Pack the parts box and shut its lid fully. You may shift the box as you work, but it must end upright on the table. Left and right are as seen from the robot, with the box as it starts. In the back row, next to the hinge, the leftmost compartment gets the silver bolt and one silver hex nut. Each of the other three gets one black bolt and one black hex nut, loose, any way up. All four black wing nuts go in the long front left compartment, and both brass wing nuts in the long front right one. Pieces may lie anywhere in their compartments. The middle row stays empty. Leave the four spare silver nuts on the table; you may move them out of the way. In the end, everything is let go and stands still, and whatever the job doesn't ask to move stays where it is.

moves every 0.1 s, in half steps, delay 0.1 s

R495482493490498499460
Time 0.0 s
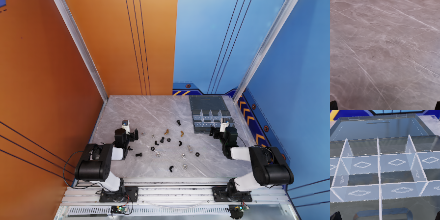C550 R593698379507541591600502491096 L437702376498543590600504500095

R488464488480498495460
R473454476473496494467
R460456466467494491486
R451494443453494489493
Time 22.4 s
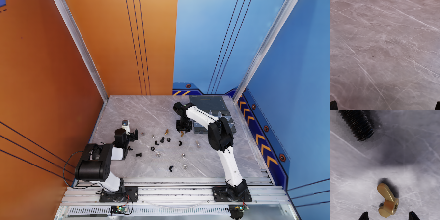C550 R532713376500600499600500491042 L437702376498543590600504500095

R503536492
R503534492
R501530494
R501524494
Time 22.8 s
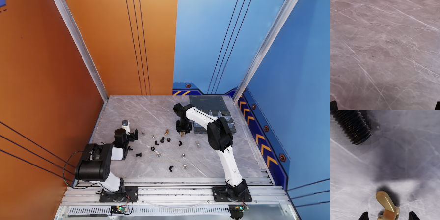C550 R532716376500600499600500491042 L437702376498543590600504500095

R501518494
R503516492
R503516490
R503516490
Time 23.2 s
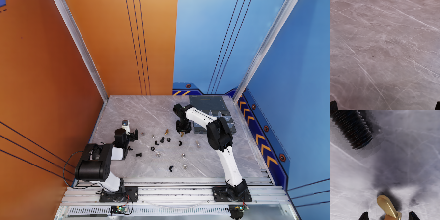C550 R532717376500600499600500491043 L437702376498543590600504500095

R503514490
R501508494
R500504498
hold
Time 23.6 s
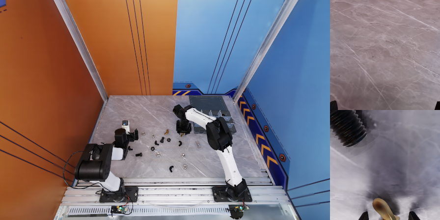C550 R533719375501600498600499492043 L437702376498543590600504500095

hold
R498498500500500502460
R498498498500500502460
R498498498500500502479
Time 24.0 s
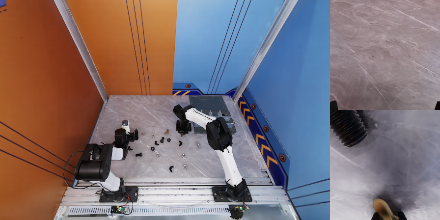C550 R533719375501600498600499493020 L437702376498543590600504500095

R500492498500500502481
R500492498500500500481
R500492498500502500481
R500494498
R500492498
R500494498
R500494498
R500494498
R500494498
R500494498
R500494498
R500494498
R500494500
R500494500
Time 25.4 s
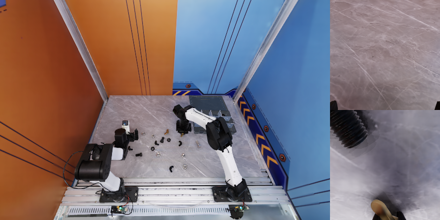C550 R533719375501600498600499492019 L437702376498543590600504500095

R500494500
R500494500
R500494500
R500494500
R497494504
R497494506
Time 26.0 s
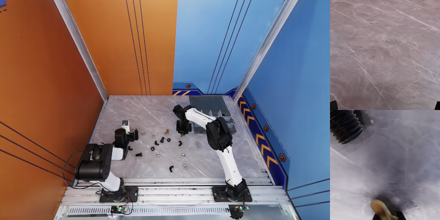C550 R533719375502600497600498492019 L437702376498543590600504500095

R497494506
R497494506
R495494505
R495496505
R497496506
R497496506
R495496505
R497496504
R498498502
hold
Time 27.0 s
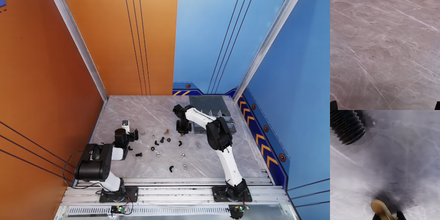C550 R533718375501600497600498492019 L437702376498543590600504500095

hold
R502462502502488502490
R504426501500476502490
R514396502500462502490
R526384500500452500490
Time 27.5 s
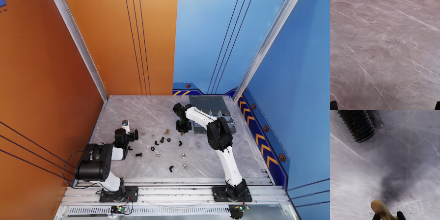C550 R532713376500600499600499498019 L437702376498543590600504500095

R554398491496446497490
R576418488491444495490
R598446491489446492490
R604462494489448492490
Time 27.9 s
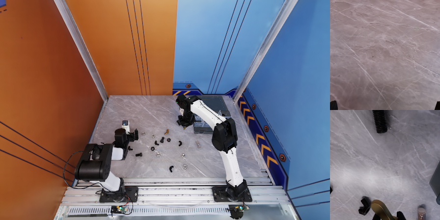C550 R537696378499600502597501522019 L437702376498543590600504500095

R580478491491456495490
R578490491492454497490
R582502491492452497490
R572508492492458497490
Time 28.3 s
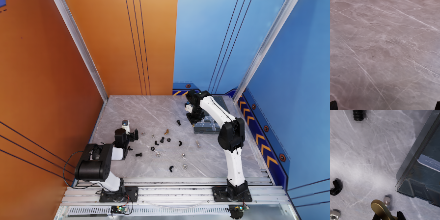C550 R550691379499600501591500542019 L437702376498543590600504500095

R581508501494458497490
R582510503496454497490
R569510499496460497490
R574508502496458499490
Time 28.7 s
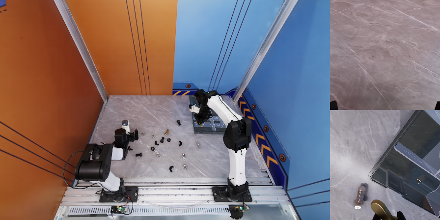C550 R562691380500600500582500558019 L437702376498543590600504500095

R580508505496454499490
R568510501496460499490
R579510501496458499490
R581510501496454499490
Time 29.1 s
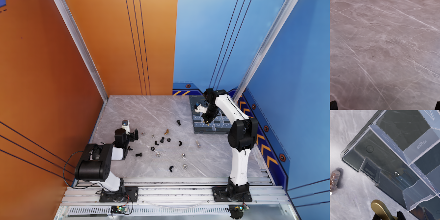C550 R573690381501600500570500571019 L437702376498543590600504500095

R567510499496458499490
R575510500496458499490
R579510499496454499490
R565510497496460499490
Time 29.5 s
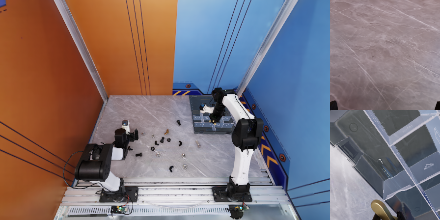C550 R584690383501600500556499583019 L437702376498543590600504500095

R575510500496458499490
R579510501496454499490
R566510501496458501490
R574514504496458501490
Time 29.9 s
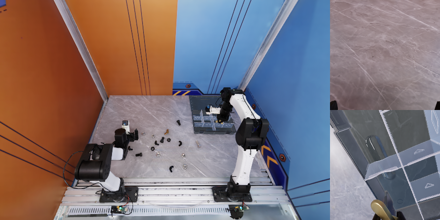C550 R595690384501600501540498592019 L437702376498543590600504500095

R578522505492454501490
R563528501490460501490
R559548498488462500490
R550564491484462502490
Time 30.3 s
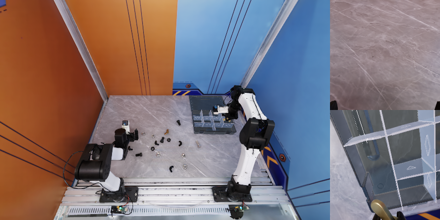C550 R607688386501600505524494597019 L437702376498543590600504500095

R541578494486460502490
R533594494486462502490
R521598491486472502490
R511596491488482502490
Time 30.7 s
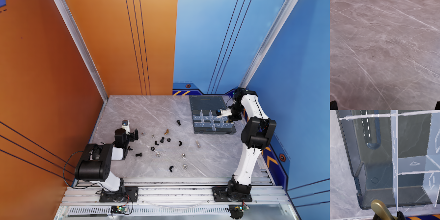C550 R612693386502600504507496600019 L437702376498543590600504500095

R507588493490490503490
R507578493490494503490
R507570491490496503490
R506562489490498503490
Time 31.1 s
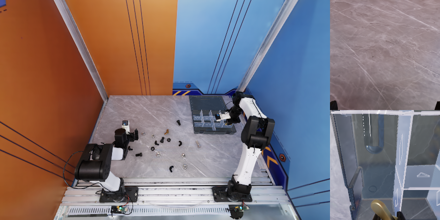C550 R613700387502600504501496600019 L437702376498543590600504500095

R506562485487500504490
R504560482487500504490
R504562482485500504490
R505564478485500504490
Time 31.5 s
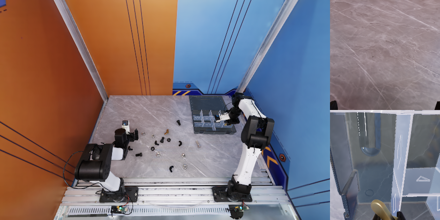C550 R613703387502600505501495600019 L437702376498543590600504500095

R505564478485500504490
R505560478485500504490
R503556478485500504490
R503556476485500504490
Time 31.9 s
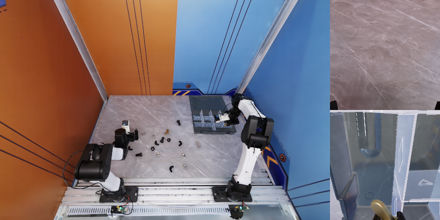C550 R613704387502600505501495600019 L437702376498543590600504500095

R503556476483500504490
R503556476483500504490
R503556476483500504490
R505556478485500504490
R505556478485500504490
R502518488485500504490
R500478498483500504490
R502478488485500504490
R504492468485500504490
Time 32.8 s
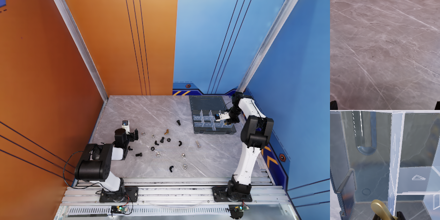C550 R613700390502600507501493600019 L437702376498543590600504500095

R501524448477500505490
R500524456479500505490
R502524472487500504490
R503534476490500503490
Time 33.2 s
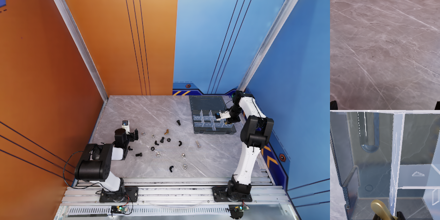C550 R613700388501600504501496600019 L437702376498543590600504500095

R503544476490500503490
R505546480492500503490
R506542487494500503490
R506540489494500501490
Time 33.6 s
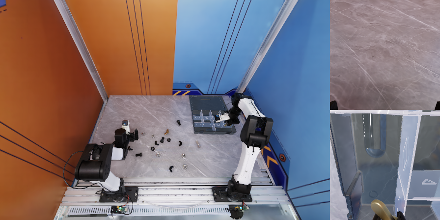C550 R613704386501600501501499600019 L437702376498543590600504500095

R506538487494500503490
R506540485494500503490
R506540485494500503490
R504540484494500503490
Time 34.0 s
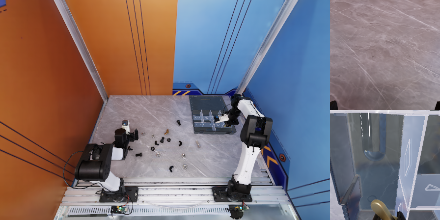C550 R613706386501600502500498600019 L437702376498543590600504500095

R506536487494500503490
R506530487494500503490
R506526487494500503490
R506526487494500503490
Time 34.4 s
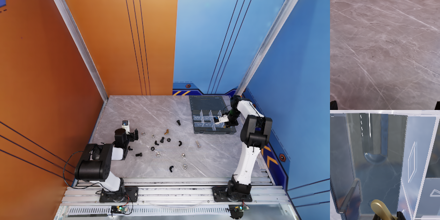C550 R613708386501600502500498600019 L437702376498543590600504500095

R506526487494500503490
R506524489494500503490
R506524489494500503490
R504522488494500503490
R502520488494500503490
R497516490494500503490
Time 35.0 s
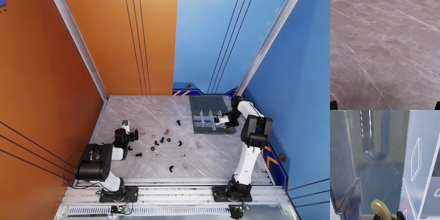C550 R614709385501600502501498600019 L437702376498543590600504500095

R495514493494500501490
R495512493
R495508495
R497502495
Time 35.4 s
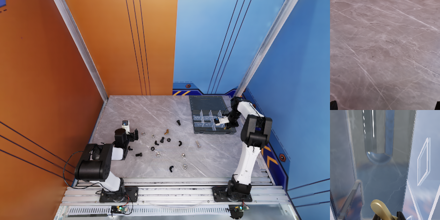C550 R614711385501600500501500600019 L437702376498543590600504500095

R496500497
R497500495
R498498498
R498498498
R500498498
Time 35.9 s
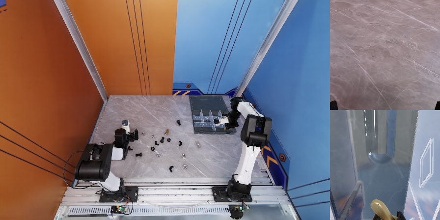C550 R614711384501600499501501600019 L437702376498543590600504500095

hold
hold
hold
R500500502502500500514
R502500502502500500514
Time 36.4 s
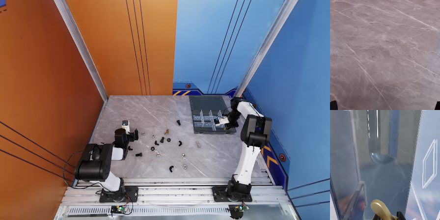C550 R614711384500600498501502600019 L437702376498543590600504500095

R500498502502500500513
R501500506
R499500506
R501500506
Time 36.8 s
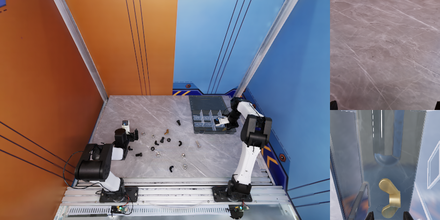C550 R613711383500600497501503600032 L437702376498543590600504500095

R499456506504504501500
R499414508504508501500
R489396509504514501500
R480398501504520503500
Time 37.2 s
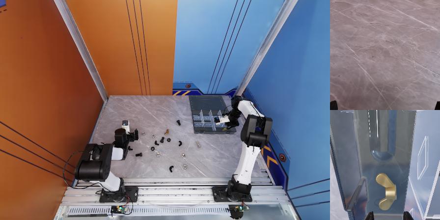C550 R614706385500600499502501600032 L437702376498543590600504500095

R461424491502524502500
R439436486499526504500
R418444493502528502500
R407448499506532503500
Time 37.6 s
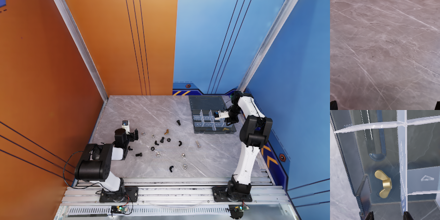C550 R609699386499600499513501599032 L437702376498543590600504500095

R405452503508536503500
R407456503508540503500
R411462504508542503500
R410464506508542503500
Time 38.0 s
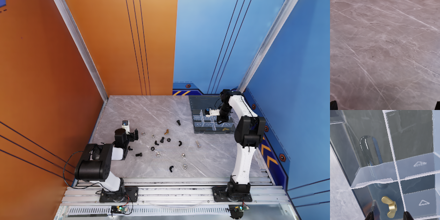C550 R593697387499600500527500596032 L437702376498543590600504500095

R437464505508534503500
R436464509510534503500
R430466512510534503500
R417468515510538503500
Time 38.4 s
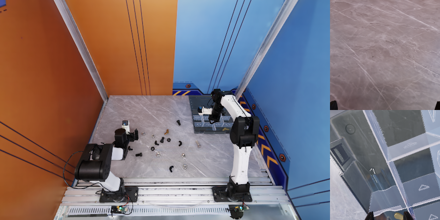C550 R582696388498600501541500591032 L437702376498543590600504500095

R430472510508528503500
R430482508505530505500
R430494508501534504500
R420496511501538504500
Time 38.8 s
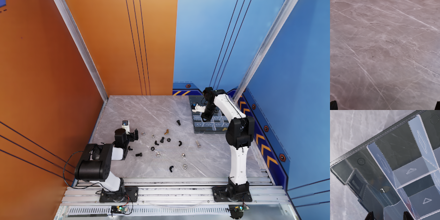C550 R569693390497600506553496585032 L437702376498543590600504500095

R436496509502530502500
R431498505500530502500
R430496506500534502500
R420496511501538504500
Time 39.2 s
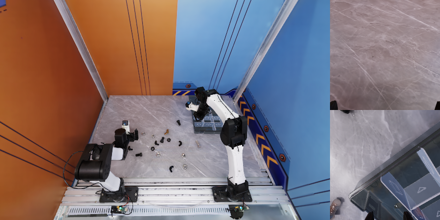C550 R558693391496600508564497577032 L437702376498543590600504500095

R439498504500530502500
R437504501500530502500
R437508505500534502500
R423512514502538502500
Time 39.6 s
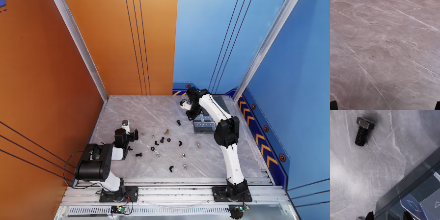C550 R546694393495599509574498567032 L437702376498543590600504500095

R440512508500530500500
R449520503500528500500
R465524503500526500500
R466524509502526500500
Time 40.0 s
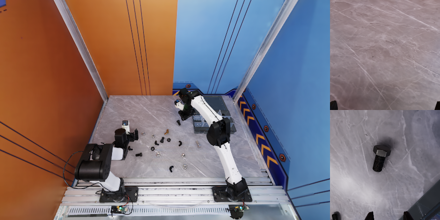C550 R535697394494599509582500557032 L437702376498543590600504500095

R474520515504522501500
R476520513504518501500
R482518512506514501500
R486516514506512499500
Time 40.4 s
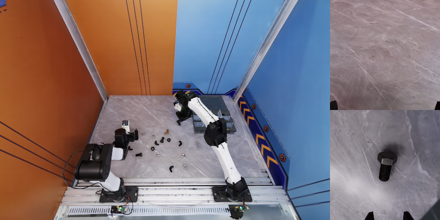C550 R532702394494599508587501549032 L437702376498543590600504500095

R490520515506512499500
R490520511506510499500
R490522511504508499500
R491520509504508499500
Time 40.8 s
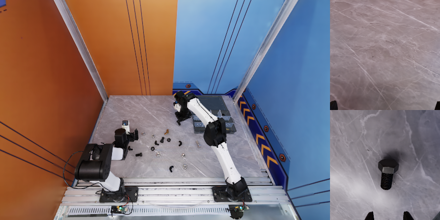C550 R530705395493599509590502544032 L437702376498543590600504500095

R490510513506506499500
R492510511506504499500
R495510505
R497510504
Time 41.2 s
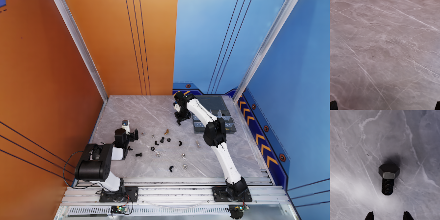C550 R530706395493599510591502542032 L437702376498543590600504500095

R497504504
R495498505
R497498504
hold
